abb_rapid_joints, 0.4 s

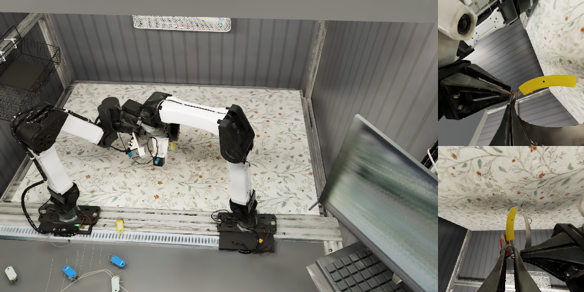R joints 69 96 92 -77 36 -107, 208 -32 216, 59 -9 -80, 12 99 -2, 13. L joints -30 91 35 55 67 119, 230 -4 210, -12 -99 -1, 47 -5 -88, 2. Camera -612 -248 1045, 68 4 -73, 6 -100 0
T_ROB_R: MoveAbsJ [69.0,96.2,92.0,-77.2,36.2,-106.7], vmax, fine, tool0;
T_ROB_R: g_MoveTo 13.5;
T_ROB_L: MoveAbsJ [-30.2,90.7,35.2,55.2,66.9,118.6], vmax, fine, tool0;
T_ROB_L: g_MoveTo 1.5;

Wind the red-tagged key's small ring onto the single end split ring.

T_ROB_R: MoveAbsJ [69.1,96.0,91.9,-76.9,36.4,-106.3], vmax, fine, tool0;
T_ROB_R: g_MoveTo 13.9;
T_ROB_L: MoveAbsJ [-30.1,90.6,35.4,54.3,66.7,118.7], vmax, fine, tool0;
T_ROB_L: g_MoveTo 0.0;
